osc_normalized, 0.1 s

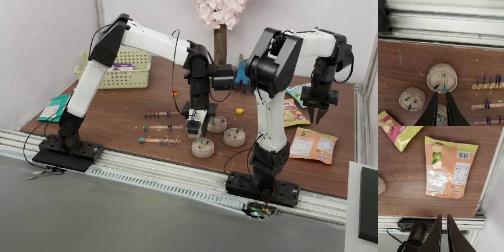R 204 -415 139, 4 1 -100, 1 -100 -1, 11. L 119 -90 79, -5 -7 -100, -7 100 -6, 14. Camera -916 -390 828, 79 26 -56, 31 -95 0

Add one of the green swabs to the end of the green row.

[0.000, 0.000, 0.000, 0.000, 0.000, 0.000, 0.76, 0.000, -0.003, -0.001, -0.005, 0.002, 0.002, 0.66]
